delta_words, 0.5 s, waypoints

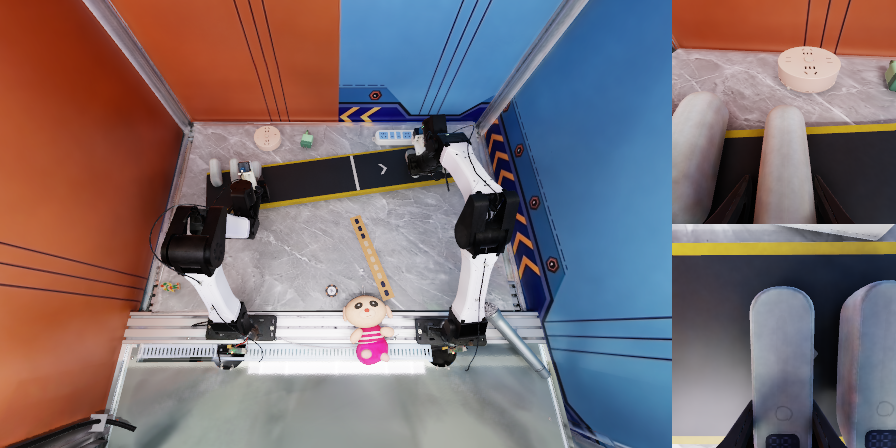R 281 797 513, -5 95 30, 99 0 16, 34. L -279 813 482, -10 40 91, 99 0 10, 44. Camera 853, 0 93 36, 100 0 0

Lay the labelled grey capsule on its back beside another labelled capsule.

R right 1 down 5 away 2 cw 1 close 20 L right 1 up 5 away 8 tipaway 2 cw 1 tipright 1 close 1
